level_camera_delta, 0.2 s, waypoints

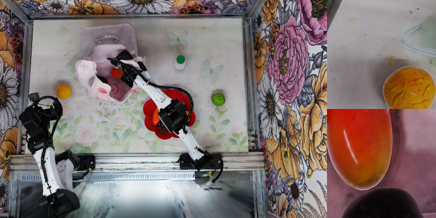R -160 1340 371, -23 96 15, 59 2 81, 49. L -521 1245 229, -16 59 79, 98 0 19, 94. Camera 1410, 0 99 16, 100 0 0

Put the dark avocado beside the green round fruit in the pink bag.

R499514510503499501457 L500500500500500500501
